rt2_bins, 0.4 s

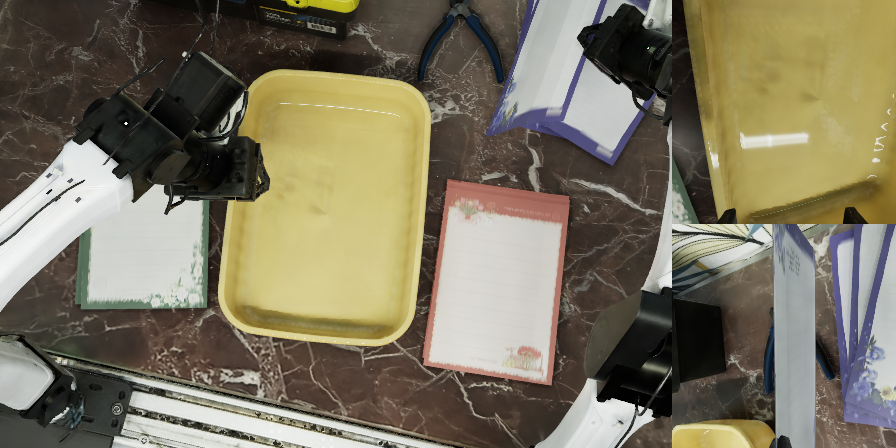R 535 -250 201, 48 50 -72, -10 -79 -61, 0. L 291 106 148, 11 -35 -93, 11 -93 36, 45. Camera 74 -53 1078, 20 4 -98, 21 -98 0

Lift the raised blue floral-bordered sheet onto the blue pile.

0 158 97 88 128 129 118 254 128 128 128 128 128 128 119
